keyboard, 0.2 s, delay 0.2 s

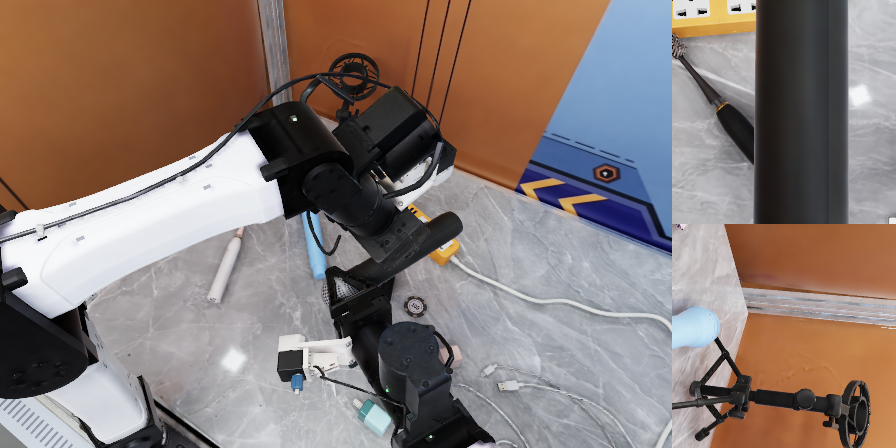R 3 522 278, -44 19 88, -11 -98 15, 50. L 75 456 324, 41 86 30, 58 1 -82, 64. Camera 709, 0 80 59, 100 0 0

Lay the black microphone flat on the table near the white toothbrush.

R> x40 L> r1
